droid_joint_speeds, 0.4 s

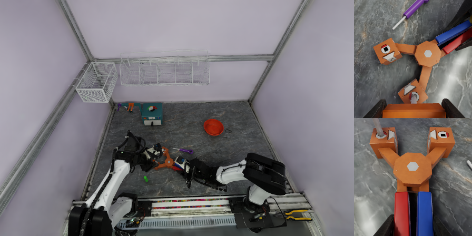R joints 62 98 31 31 2 2, 194 50 27, 42 70 -58, 86 -51 0, 41. L joints -9 61 40 -45 26 47, 216 195 103, 27 -48 -83, -88 -47 -2, 65. Camera -106 77 873, 63 -2 -78, -3 -100 0

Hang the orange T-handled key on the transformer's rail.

[0.12, -0.01, 0.01, -0.04, 0.18, 0.12, 1.00, -0.39, -0.25, -0.13, 0.14, -0.58, -0.99, 0.48]
